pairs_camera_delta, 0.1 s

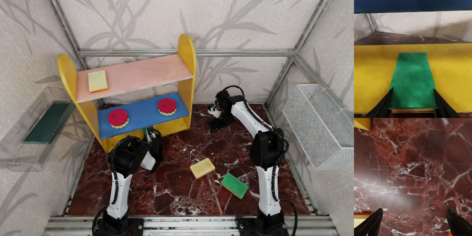R 234 54 968, -6 50 86, 85 -43 31, 93. L -158 105 1014, -33 -52 79, 94 -24 23, 57. Camera 879, 0 -64 -77

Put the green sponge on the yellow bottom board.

R: position x=+1 y=+2 z=+2 rotation rx=-0.3 ry=+0.2 rz=+0.2 grip=+1 | L: position x=+0 y=+0 z=+0 rotation rx=+0.1 ry=+0.0 rz=+0.0 grip=-12
